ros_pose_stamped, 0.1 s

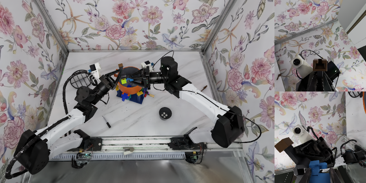R 249 22 319, 7 99 -15, -18 -14 -97, 27. L 264 79 356, 62 -71 33, -45 2 89, 7. Camera -159 4 903, 50 -1 -87, -1 -100 0
right_pose: {position: {x: 0.2487, y: 0.0222, z: 0.3188}, orientation: {x: -0.753, y: 0.090, z: 0.033, w: 0.651}}
right_gripper: {position: 0.0270}
left_pose: {position: {x: 0.2635, y: 0.0793, z: 0.3563}, orientation: {x: 0.567, y: 0.110, z: 0.409, w: 0.706}}
left_gripper: {position: 0.0074}

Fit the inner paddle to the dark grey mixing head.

right_pose: {position: {x: 0.2454, y: 0.0190, z: 0.2938}, orientation: {x: -0.768, y: 0.115, z: 0.066, w: 0.627}}
right_gripper: {position: 0.0000}
left_pose: {position: {x: 0.2659, y: 0.0827, z: 0.3577}, orientation: {x: 0.560, y: 0.121, z: 0.417, w: 0.705}}
left_gripper: {position: 0.0000}
